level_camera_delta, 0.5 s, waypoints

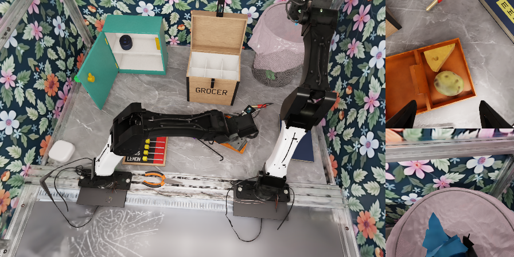R 386 504 748, 18 44 88, 98 0 -20, 24. L 167 765 371, 37 83 41, 73 1 -69, 72. Camera 878, 0 89 46, 100 0 0

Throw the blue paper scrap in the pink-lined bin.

R504491500504502499476 L498502497499500502501
